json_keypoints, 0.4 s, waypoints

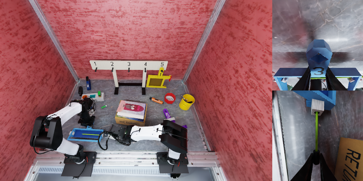R 128 59 54, 26 35 -90, 96 -5 26, 15. L 200 284 55, -17 1 -99, -5 -100 0, 34. Camera -125 -63 881, 63 0 -77, 1 -100 0
{"right": {"points": [96.8, 17.2, 161.9, 111.6, 59.8, 49.4, 145.3, 58.3, 58.6]}, "left": {"points": [220.4, 283.0, 173.4, 199.1, 257.2, 55.0, 201.7, 311.1, 55.1]}}

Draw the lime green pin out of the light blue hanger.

{"right": {"points": [94.9, -39.8, 161.7, 115.9, 0.7, 50.2, 135.2, 0.2, 55.5]}, "left": {"points": [220.4, 282.9, 173.3, 200.1, 273.9, 55.0, 201.0, 293.9, 55.0]}}
